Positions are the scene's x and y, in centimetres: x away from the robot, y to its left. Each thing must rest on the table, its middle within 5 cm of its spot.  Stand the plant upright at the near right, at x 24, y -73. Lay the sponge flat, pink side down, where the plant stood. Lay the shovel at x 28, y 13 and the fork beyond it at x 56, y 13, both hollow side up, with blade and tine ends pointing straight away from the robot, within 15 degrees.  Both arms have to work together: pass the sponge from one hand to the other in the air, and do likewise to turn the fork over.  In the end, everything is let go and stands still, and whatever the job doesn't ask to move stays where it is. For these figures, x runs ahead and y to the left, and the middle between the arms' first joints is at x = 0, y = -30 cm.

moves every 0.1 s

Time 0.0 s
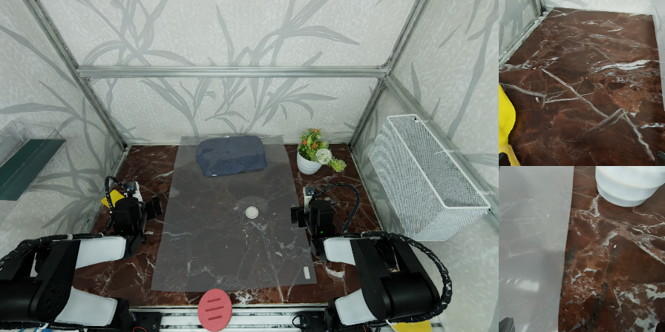C550 R554683356501553585599489506095 L398676358471544585595506529095

R501504496495498497460 L499506497496499498500
R501509492489496494460 L499512493492498496500
R501500494485493489460 L496513491487496493460
R500485500485490486471 L494508492486494490460
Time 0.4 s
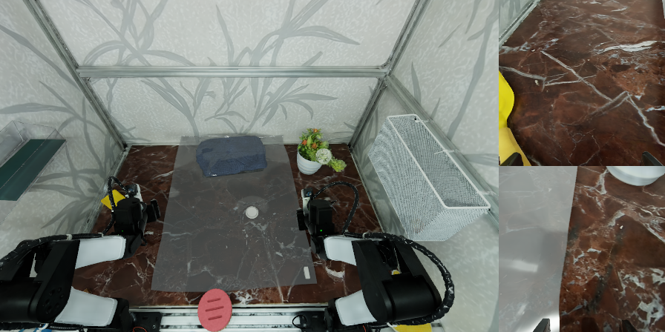C550 R554687354501561579598485510048 L398680356471550581595507530078

R500466510485487483480 L490500494485491487469
R501461513482484481494 L489497493484488484490
R503464516477482479500 L488501489481486482495
R504469515474480478500 L488504485478484481500
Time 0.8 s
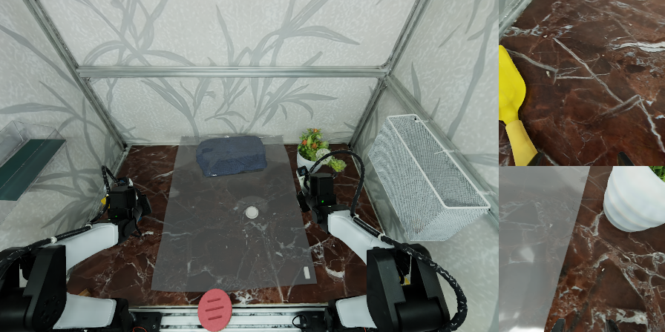C550 R553669365502568573591469527028 L394678357470565570592499540047

R505480517471479479500 L487506482476482480500
R504490517469478480500 L487507480474480480500
R504496517469479482500 L488510478472478479500
R504496518471479484500 L489513475470476479500
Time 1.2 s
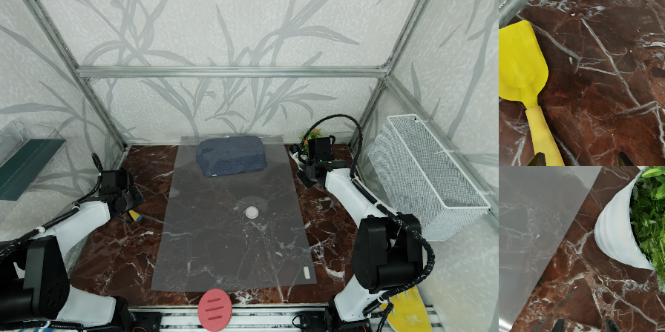C550 R554660378504582558577461550028 L389675357472582550581492558047

R503497518475481487500 L488510475470475479500
R504499517477483490500 L487507476470473480500
R503502514480486492500 L487505479473475482500
R503502513483488494500 L489504481475477485500
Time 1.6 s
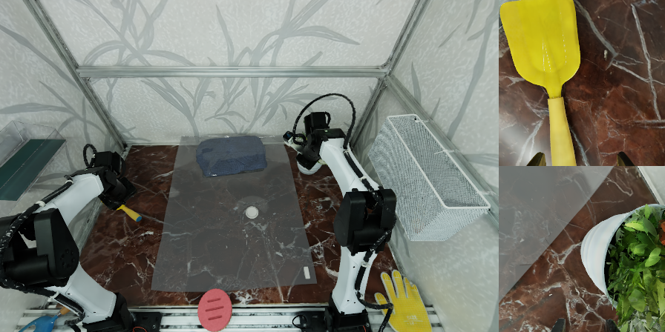C550 R554656389505588547565462565028 L383675357478593528566493575047

R502504506487491496500 L494505481480482488500
R502505501490493497500 L496504483484486491500
R502507494491496499500 L500504483488491494500
R502506493493497499500 L501502484491494496500
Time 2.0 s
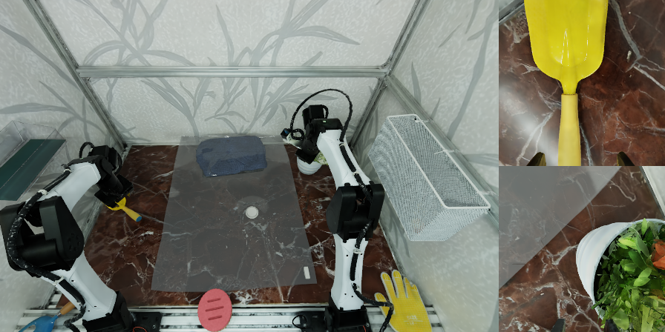C550 R554656394505591541559464572028 L381676356483598513554498584047

R502506493494499500500 L502502487493496497500
R502506494495499500500 L501502490494497498500
R502505496496499501500 L500501492495497498500
R502504497497499501500 L500501493496498498500
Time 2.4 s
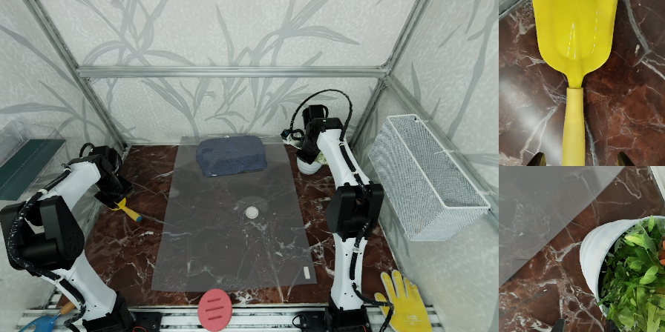C550 R554656393505592539558466574028 L381676355484598510553500585047

R502504497 L500501493496498499500
R501503498 L500501494497499499500
L500501497
hold
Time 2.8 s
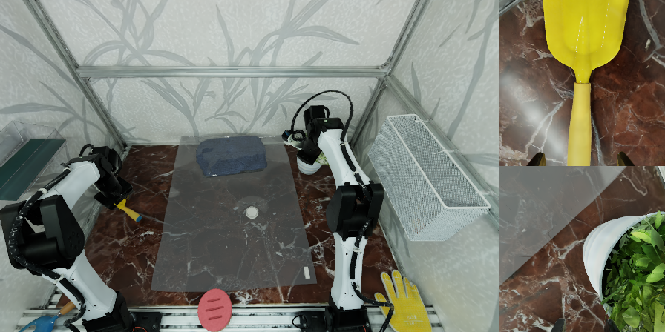C550 R555657392504593537558468575028 L381676353485599507552502586047

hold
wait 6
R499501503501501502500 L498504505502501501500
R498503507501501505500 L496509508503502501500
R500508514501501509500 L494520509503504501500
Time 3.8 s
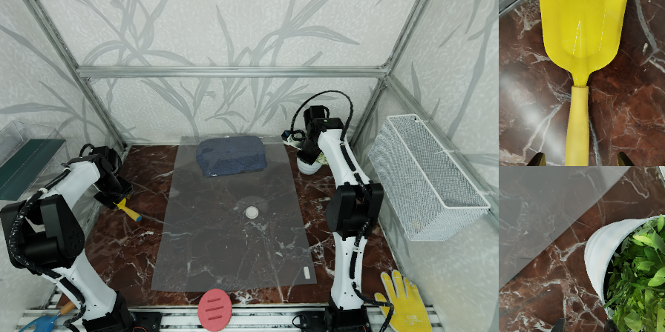C550 R554657393502593537558469575028 L380677354485598509552501586047

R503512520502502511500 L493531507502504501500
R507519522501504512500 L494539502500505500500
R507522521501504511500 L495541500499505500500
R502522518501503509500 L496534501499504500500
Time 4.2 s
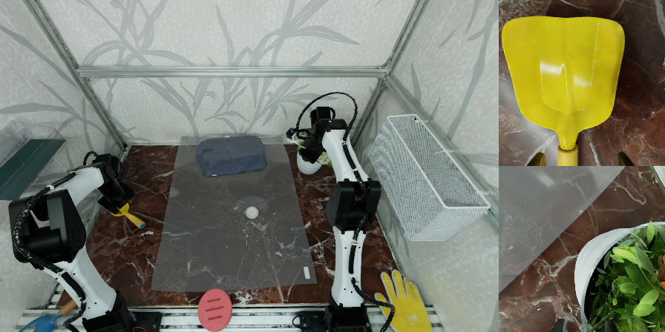C550 R557663399495593537563474573028 L378687354485599507553502585047

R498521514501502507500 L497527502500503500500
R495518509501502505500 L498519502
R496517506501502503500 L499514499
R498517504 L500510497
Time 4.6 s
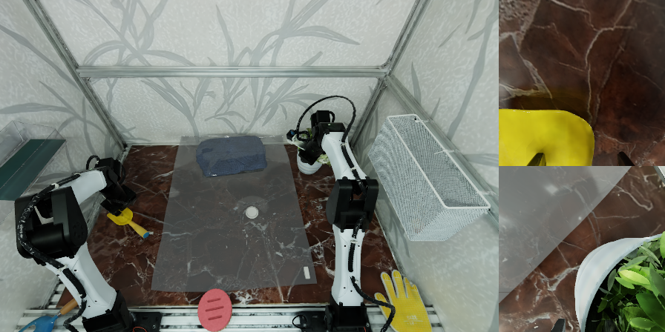C550 R557668401491592537564477573028 L378692355485599508554501584047

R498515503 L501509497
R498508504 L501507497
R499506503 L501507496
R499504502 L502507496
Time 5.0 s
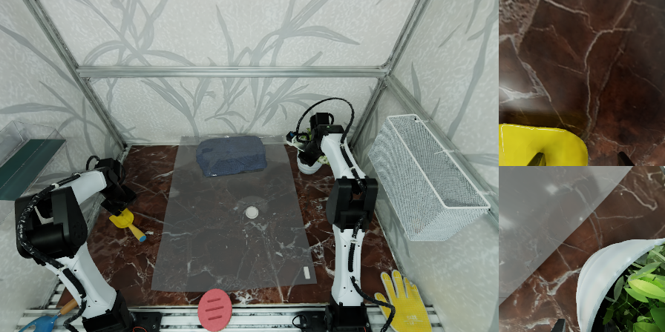C550 R556670401491592537565477573028 L377692356485598509554500584047

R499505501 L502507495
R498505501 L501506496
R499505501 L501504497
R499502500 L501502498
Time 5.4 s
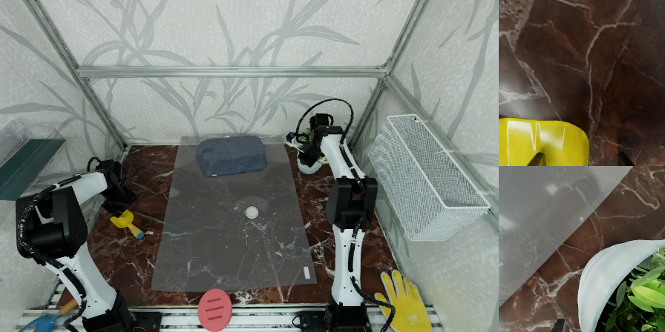C550 R556671401491592537565477572028 L378694355485599509555501583047

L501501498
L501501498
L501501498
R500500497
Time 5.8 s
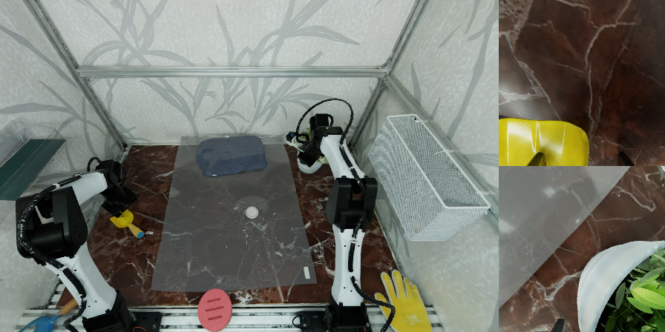C550 R556672402491592539566477571028 L378694355485599509555501583047

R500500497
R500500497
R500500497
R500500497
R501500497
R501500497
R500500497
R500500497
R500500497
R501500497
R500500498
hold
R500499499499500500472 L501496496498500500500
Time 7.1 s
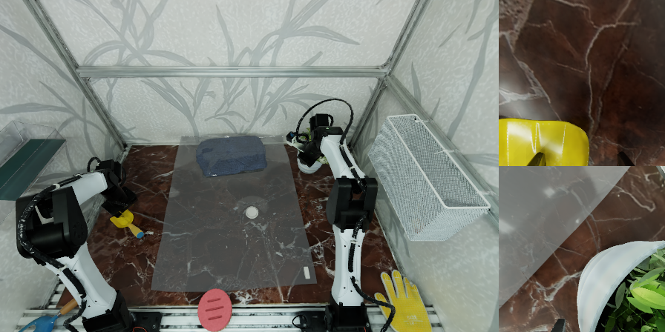C550 R557671402491592539566476571019 L378694355485599509555501583047

R501500498499500500472 L502492493497500499500
R500500498499499500489 L504482492497500499500
R500499500500499500495 L506471490
R500494498501500500495 L510461485499502500500
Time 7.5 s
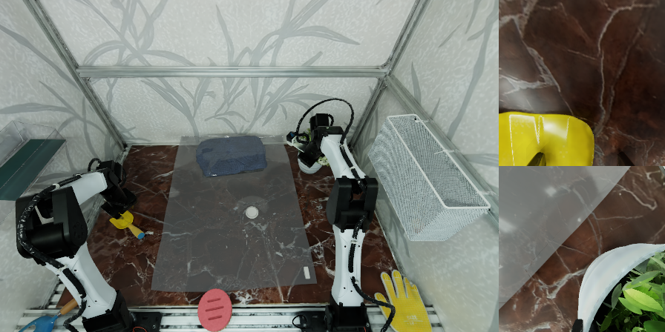C550 R556671401491592538567477571006 L378693352487599504555504583047

R500488496502500500495 L513450484502503501500
R503483484502501500495 L517448478505504502500
R507477473502502500495 L523455467504505501500
R512475455502504500495 L525468463501505500500
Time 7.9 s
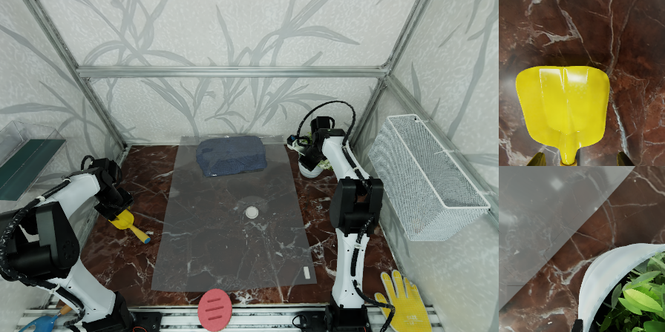C550 R557671393491594534567480572006 L383681344486599507558502582047

R516472447504506500495 L523474466501505500500
R521471441506508500495 L517479477501504501500
R524470442509509500495 L513482484502503501500
R524471446511509500495 L507485493502502501500
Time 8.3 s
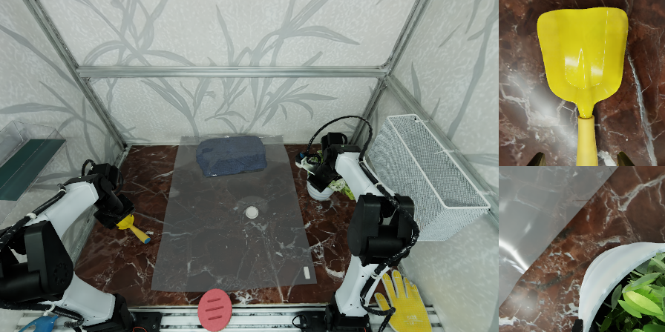C550 R562670366492596526572488569006 L388678336487599507561503579047

R523472448513509499495 L504487497
R521474450514508499495 L502488499
R520478450514508499495 L502488500503501501500
R519482451514507499495 L502488501503501501500
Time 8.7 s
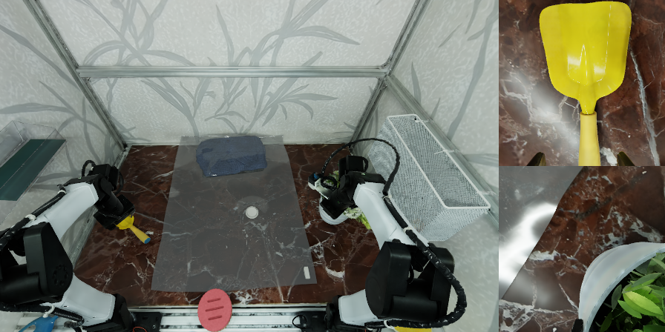C550 R567668340494596526578488562006 L388678336487599506561503579047

R518487452513506499495 L502488501503501501500
R517492460513505499495 L501489501503501501500
R516497466512503498495 L501492501
R514500481511501498495 L500496502
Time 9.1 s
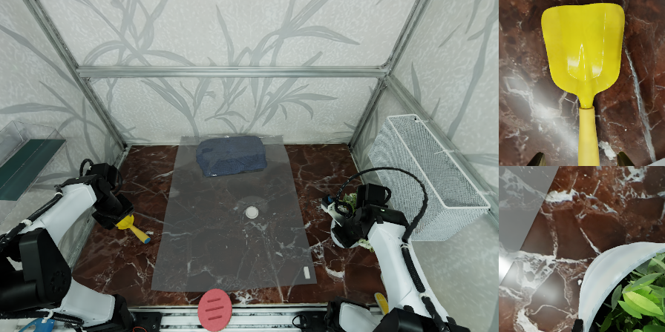C550 R572669322497596529583486554005 L389675335486599509561502579047

R512501492510499498495 L500498502
R509498505510498498495 L499498502
R508500508508498498495 L499499502
R507499510506498498495 L499498503
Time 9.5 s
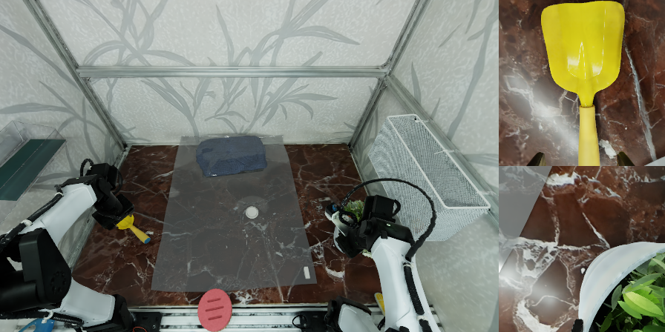C550 R574671317497594533584485552006 L389675335486599509562502579047

R506499510506498498495 L499498503
R505499509504498498495 L499499502
R504499507503499499495
R503493505503500500520
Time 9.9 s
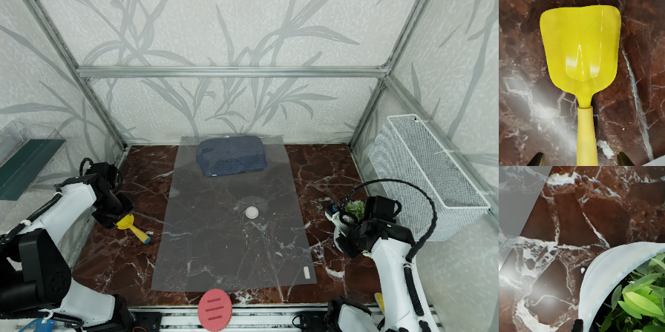C550 R574671316497594534584484553006 L389674336486599509562501579047

R502486503503502501520
R495471507507507505516
R489455514513511509500
R472442526522518519500
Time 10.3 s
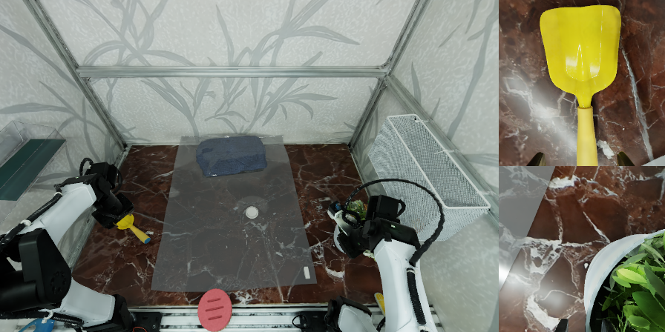C550 R573665316495593536588487546024 L389674336486599509562501579047

R457438533527522528500
R435442534528523542500
R424443536528523553500
R417446532523518563540
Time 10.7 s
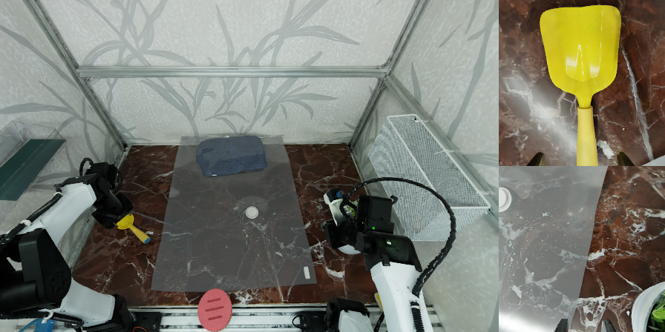C550 R554652321475577559596511527033 L389674336486599509562501579047

R414449526516513570540
R416449520507505572540
R417446514503498573532
R423446506497491569522
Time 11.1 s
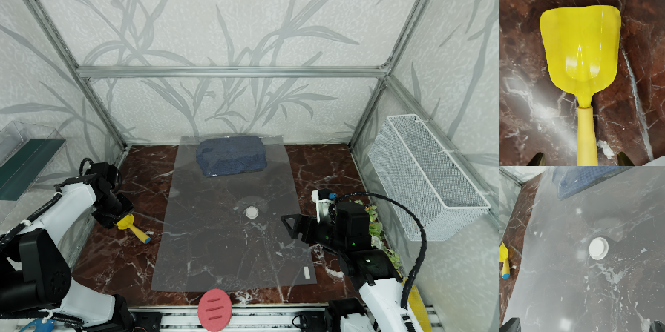C550 R529648323438549561572567519090 L389674336486599509562501579047

R428447498493486565507
R435450492490481557500
R440454488489477550500
R450465487488478540500
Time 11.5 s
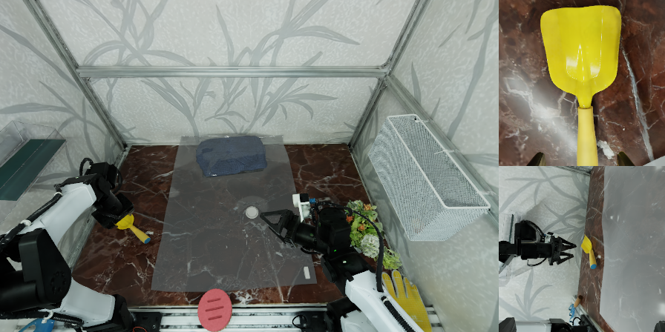C550 R510647321413523543528596505094 L389674336486599509562501579047

R458469485490479533500
R470469488496484524500
R479467491502487519500
R488468495506492514500
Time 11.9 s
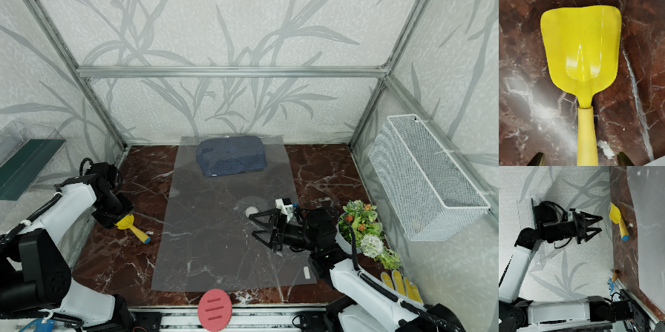C550 R501647318405512529509599490094 L389674336486599509562501579047

R493473496508495510500
R496477496509497507500
R497480497509497505500
R498483498509498504500
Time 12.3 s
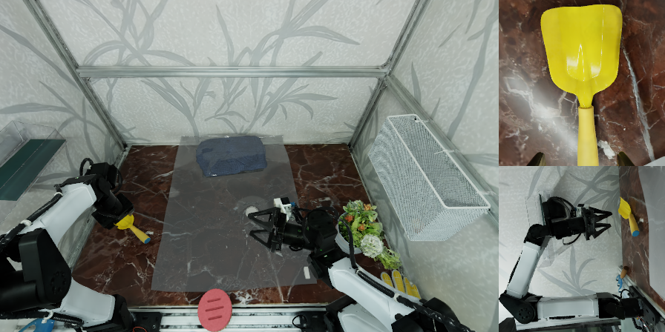C550 R500645317404507526504599489094 L389675336486599509562502579047

R498483498509498504500
R498484499509498504500
R498487499507499503500
R499491500505499502500
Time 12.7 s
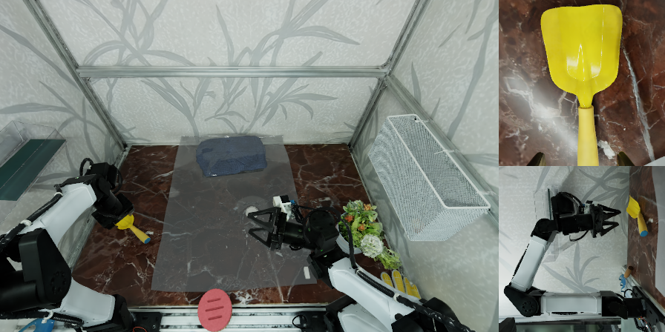C550 R500642317403503525502600495094 L389675336486599509562502579047

R499495501503500501500
R500497502
R500499502
hold
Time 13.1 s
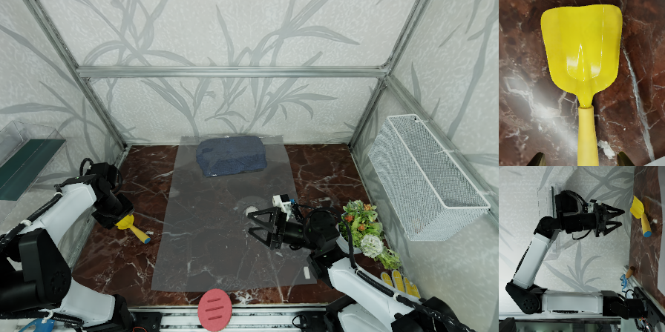C550 R500641317403502525501600497094 L389675336486599509562502579047

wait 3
L500503502501499500500
L501507504502498500500
L504515504502497500500
L507522503502497500500
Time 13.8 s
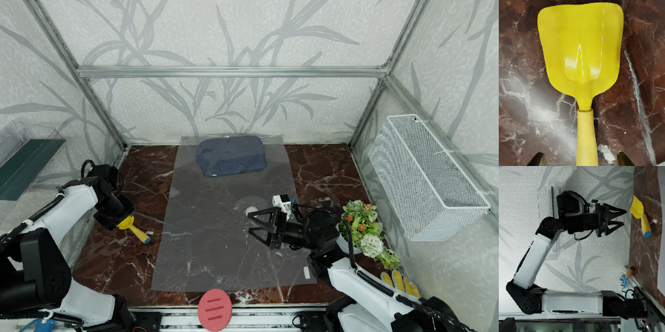C550 R500641317403502525501600497094 L389677336486598510561501579047

L508529502502496500500
L508532501501496500500
L505529503502496500500
L502526505502497500500
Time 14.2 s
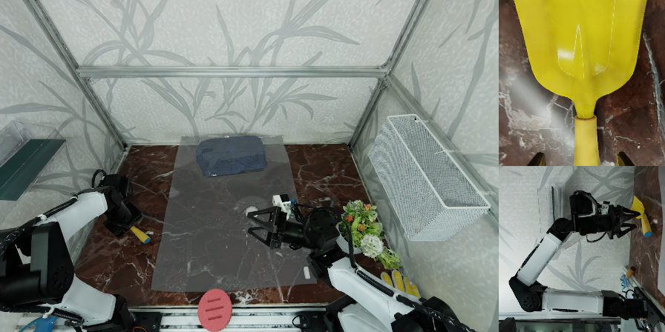C550 R500641317403502525501600497094 L392688334486599508561502580047

L500520506502497500500
L498516506502498500500
L498511505
L498508504
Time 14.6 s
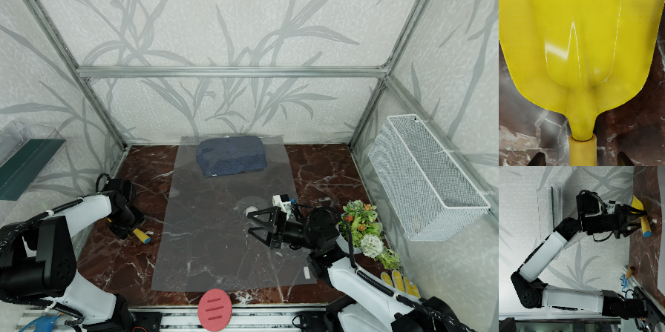C550 R500641317403502525501600497094 L392693334486599509560502580047

L499504503
L499503502
hold
hold
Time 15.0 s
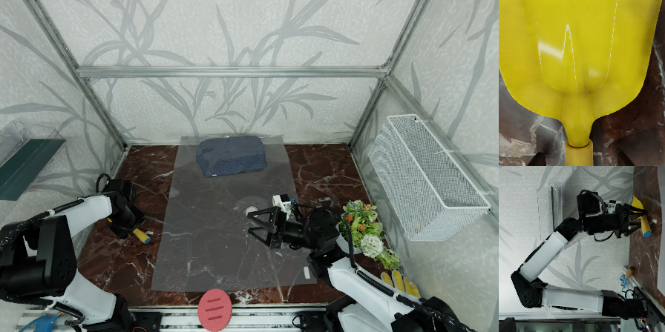C550 R500641317403502525501600497094 L392693335486599510560501580047

hold
hold
hold
hold
hold
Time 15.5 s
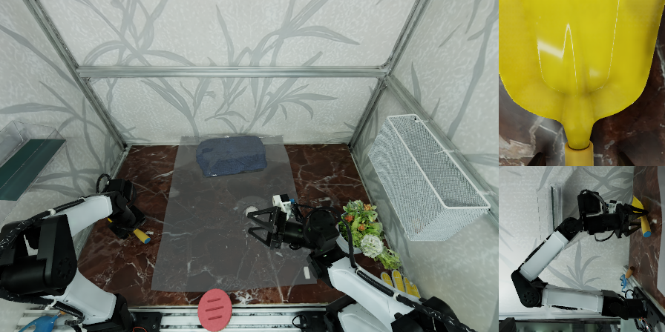C550 R499641317403502525501600497094 L392694335486599509560501580047

L500500499499499500460
L500500499499499500460
L501499498498501500474
L501497497498503500482
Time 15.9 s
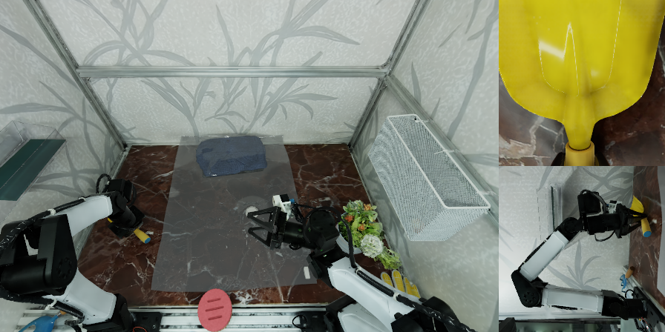C550 R499641317403502525501600497094 L392694335486599509559501581020

L499492496497509499482
L497487495497515499482
L493481494497527499490
L488475495499535498490
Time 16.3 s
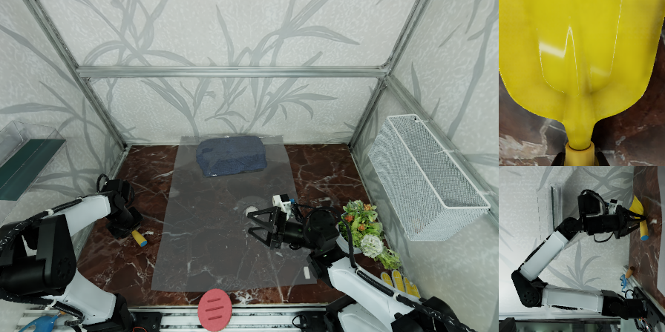C550 R499641317403502525501600497094 L390693333487599506569504572020

L482473496501544497490
L480473499504550497490
L480480501506552498490
L482486502507552499490
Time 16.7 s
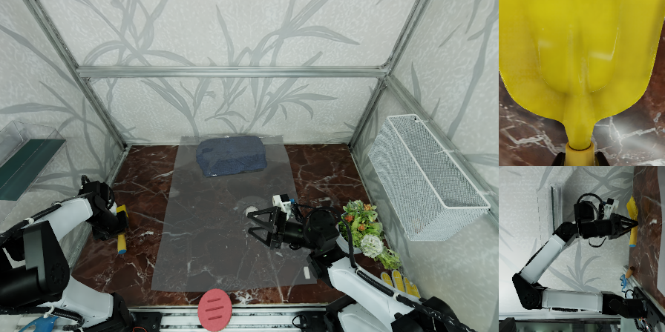C550 R499641317403502525501600497094 L382690329493599508592503540020

L484494502507546500490
L486500501508539500490
L490506501507529500490
L493508502506521499490
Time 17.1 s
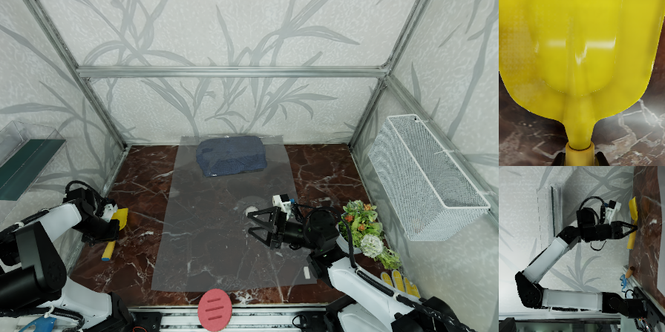C550 R499641317403502525501600497094 L377691326496599511599502512020

L497505506506514499490
L500504508505509498490
L502502507505506498490
L503500506504505498490
